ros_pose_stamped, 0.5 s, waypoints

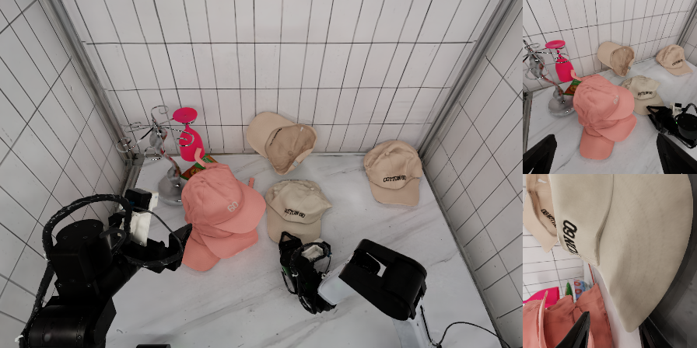R 355 -16 29, 91 19 -38, -36 -14 -92, 45. L 215 246 384, 86 -35 -38, -38 -93 0, 91. Camera -96 61 903, 64 0 -77, -1 -100 0
right_pose: {position: {x: 0.3551, y: -0.0163, z: 0.0289}, orientation: {x: -0.660, y: 0.503, z: -0.363, w: 0.423}}
right_gripper: {position: 0.0445}
left_pose: {position: {x: 0.2149, y: 0.2461, z: 0.3837}, orientation: {x: 0.815, y: -0.161, z: 0.546, w: 0.106}}
left_gripper: {position: 0.0913}

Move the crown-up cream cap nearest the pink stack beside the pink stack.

right_pose: {position: {x: 0.3581, y: -0.0219, z: 0.0367}, orientation: {x: -0.636, y: 0.521, z: -0.367, w: 0.435}}
right_gripper: {position: 0.0455}
left_pose: {position: {x: 0.2150, y: 0.2462, z: 0.3838}, orientation: {x: 0.815, y: -0.161, z: 0.546, w: 0.105}}
left_gripper: {position: 0.0911}
